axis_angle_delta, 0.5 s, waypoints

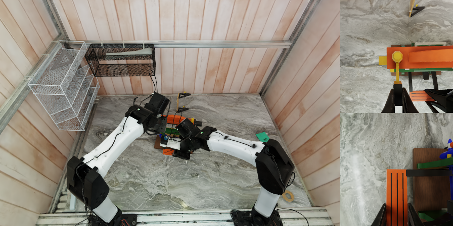R 280 35 91, 14 48 -87, 98 -18 6, 29. L 354 117 216, 50 -8 -86, -18 -98 -1, 10. Camera -123 71 887, 63 -2 -78, -2 -100 0

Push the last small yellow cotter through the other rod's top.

right position: 0.0 0.0 0.0; rotation: -0.63 0.78 0.03 0.1; gripper: 2.3
left position: 0.5 -0.1 0.1; rotation: 0.02 0.90 -0.44 1.1; gripper: 0.0
